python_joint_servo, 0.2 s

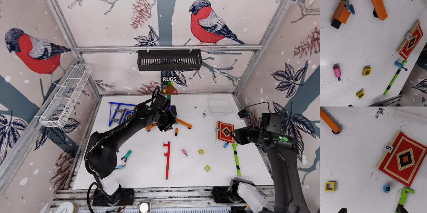R joints -17 52 59 -62 -19 -25, 237 -319 234, 62 16 -77, 25 -97 0, 45. L joints -37 99 86 -44 23 -69, 313 -14 197, 17 -60 -78, 37 -70 62, 33. Camera -126 65 876, 65 -1 -76, -2 -100 -1
right.servo_j([-0.291, 0.914, 1.037, -1.083, -0.334, -0.443])
right.gripper.move(0.045)
left.servo_j([-0.645, 1.736, 1.501, -0.764, 0.398, -1.202])
left.gripper.move(0.033)

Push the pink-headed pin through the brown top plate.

right.servo_j([-0.290, 0.914, 1.037, -1.083, -0.332, -0.443])
left.servo_j([-0.741, 1.855, 1.608, -0.882, 0.294, -1.293])
left.gripper.move(0.034)
